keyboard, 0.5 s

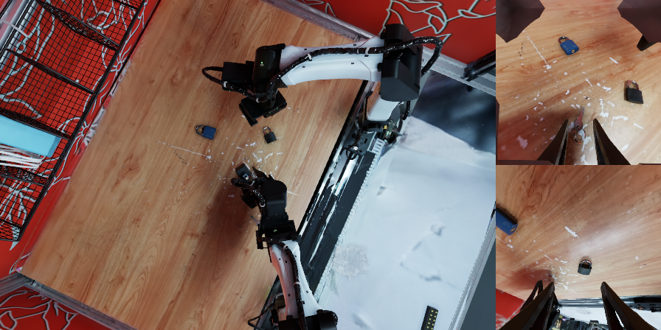R 42 790 199, -1 97 -26, 85 14 50, 63. L 9 834 39, -36 67 64, 81 -12 58, 35. Camera 872, 0 100 8, 100 0 0

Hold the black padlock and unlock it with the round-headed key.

L> d2 f19 s8 i2 j1 x1
